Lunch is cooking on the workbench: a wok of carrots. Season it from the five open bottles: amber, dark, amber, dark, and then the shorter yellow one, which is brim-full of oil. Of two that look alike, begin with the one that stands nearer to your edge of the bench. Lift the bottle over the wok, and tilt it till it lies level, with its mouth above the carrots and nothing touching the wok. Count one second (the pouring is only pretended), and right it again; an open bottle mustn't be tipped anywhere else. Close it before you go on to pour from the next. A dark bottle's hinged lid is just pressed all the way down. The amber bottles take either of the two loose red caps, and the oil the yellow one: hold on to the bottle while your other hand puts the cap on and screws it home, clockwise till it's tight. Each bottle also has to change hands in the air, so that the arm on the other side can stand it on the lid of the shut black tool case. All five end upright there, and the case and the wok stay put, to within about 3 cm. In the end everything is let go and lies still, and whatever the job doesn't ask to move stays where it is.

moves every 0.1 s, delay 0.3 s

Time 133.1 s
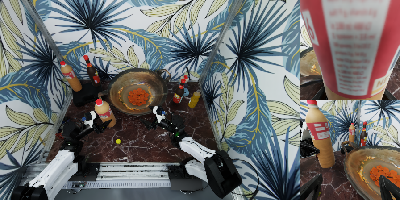C554 R500664348414496550550499586091 L446669346576496565565504424067

R530514513499509500500 L475519508491490498490
R537517517499512500500 L469517513492487498490
R529516514498509500500 L475516511493489497490
R529516514498509500500 L475514514493489497490
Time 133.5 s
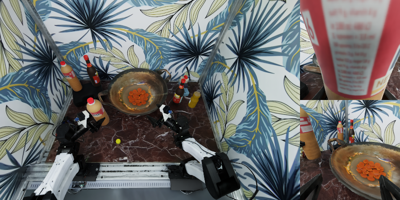C554 R511666354421497562562499579091 L436668348567495574575506434067

R531516515498510500500 L474510517495488497490
R537519518498512500500 L470507520496485497490
R529517513498510500500 L474504518497487498490
R529516514498510500500 L473499521499485498490
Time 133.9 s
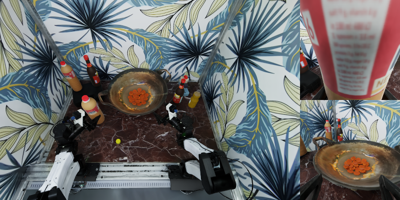C554 R522669360430496572572498570091 L428669351557497582582505443067

R531515516499511500500 L471497526499483498490
R538518521498514500500 L468496530500481498490
R532515517498512500500 L471497525500483498490
R531512518500513500500 L472498527499483498490
